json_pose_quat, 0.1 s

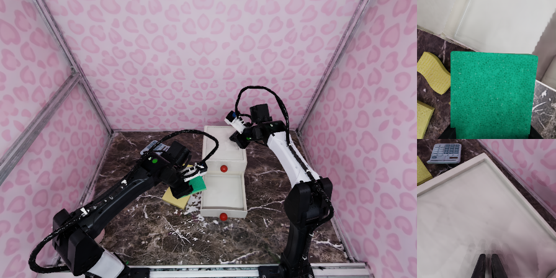R 487 -127 238, 45 54 -71, 79 -61 3, 8. L 280 68 196, 20 -29 -94, -91 -40 -8, 56. Camera -78 -12 896, 65 -1 -76, -1 -100 0
{"right": {"position": [0.487, -0.127, 0.238], "rotation": [0.155, -0.827, -0.411, -0.351], "gripper": 0.008}, "left": {"position": [0.280, 0.068, 0.196], "rotation": [0.065, 0.820, -0.544, 0.167], "gripper": 0.056}}

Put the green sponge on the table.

{"right": {"position": [0.483, -0.135, 0.212], "rotation": [0.149, -0.849, -0.401, -0.310], "gripper": 0.007}, "left": {"position": [0.284, 0.113, 0.197], "rotation": [0.047, 0.864, -0.470, 0.176], "gripper": 0.050}}
